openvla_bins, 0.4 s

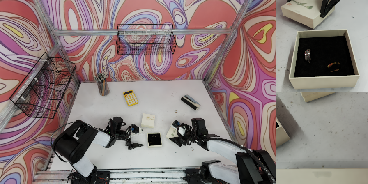R 232 267 841, -60 14 79, 55 -64 54, 86. L 18 279 806, 92 22 31, 2 78 -63, 90. Camera 845, -1 -66 -75

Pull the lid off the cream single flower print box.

128 129 128 126 128 127 255 124 124 123 126 128 128 255
